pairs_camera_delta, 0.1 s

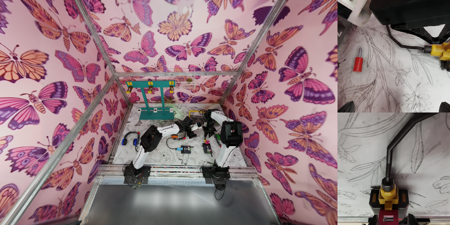R 349 216 851, 1 89 46, 100 1 -3, 29. L 239 178 867, 73 34 59, 15 77 -62, 85. Camera 872, -2 -63 -78

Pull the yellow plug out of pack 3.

R: position x=+1 y=+1 z=+1 rotation rx=+0.1 ry=+0.1 rz=-0.2 grip=+1 | L: position x=+0 y=+0 z=+0 rotation rx=+0.0 ry=+0.0 rz=+0.0 grip=+1
